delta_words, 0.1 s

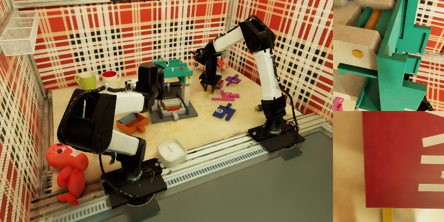R 232 622 1078, 7 99 12, 84 0 -54, 35. L -30 427 823, 19 19 96, -5 -98 21, 54. Camera 640, 0 58 82, 100 0 0

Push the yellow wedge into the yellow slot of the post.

R down 1 near 1 tipaway 0 open 1 L right 0 tipaway 0 close 1
